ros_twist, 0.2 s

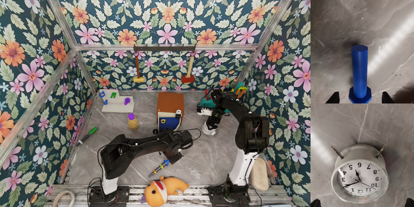R 382 -292 88, 0 0 -100, 87 -50 0, 93. L 173 -18 68, 6 -7 -100, -81 -58 -1, 48. Camera -119 66 889, 64 1 -77, 0 -100 -1

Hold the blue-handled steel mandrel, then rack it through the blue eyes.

right_twist: {linear: {x: 0.000, y: 0.000, z: 0.000}, angular: {x: 0.00, y: 0.00, z: 0.00}}
right_gripper: {position: 0.093}
left_twist: {linear: {x: 0.001, y: -0.002, z: -0.044}, angular: {x: 0.01, y: 0.01, z: 0.00}}
left_gripper: {position: 0.047}
